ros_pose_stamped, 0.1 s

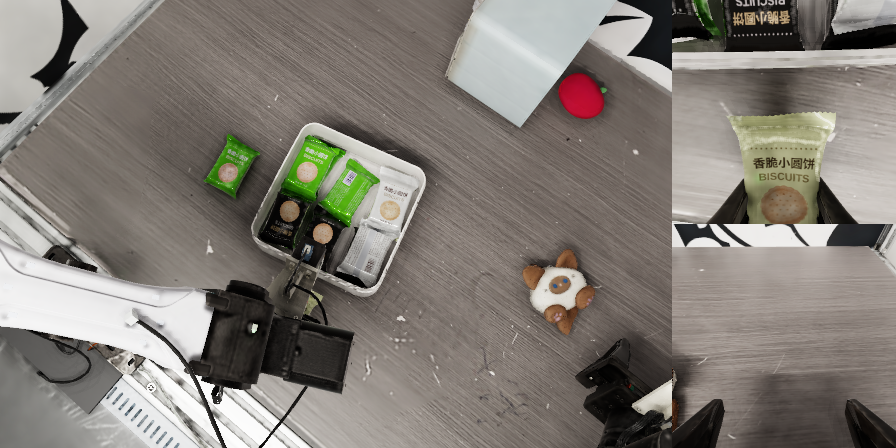R 378 -308 52, 87 -5 -49, -5 -100 2, 85. L 140 86 41, 17 3 -98, 21 -98 1, 39. Camera 145 5 763, 19 15 -97, 62 -79 0
right_pose: {position: {x: 0.3783, y: -0.3078, z: 0.0524}, orientation: {x: 0.862, y: -0.015, z: 0.506, w: 0.021}}
right_gripper: {position: 0.0854}
left_pose: {position: {x: 0.1399, y: 0.0862, z: 0.0414}, orientation: {x: -0.990, y: -0.106, z: -0.089, w: 0.005}}
left_gripper: {position: 0.0387}

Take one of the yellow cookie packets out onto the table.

right_pose: {position: {x: 0.3784, y: -0.3078, z: 0.0525}, orientation: {x: 0.862, y: -0.015, z: 0.506, w: 0.021}}
left_pose: {position: {x: 0.1395, y: 0.0913, z: 0.0322}, orientation: {x: -0.989, y: -0.109, z: -0.098, w: 0.013}}
left_gripper: {position: 0.0358}
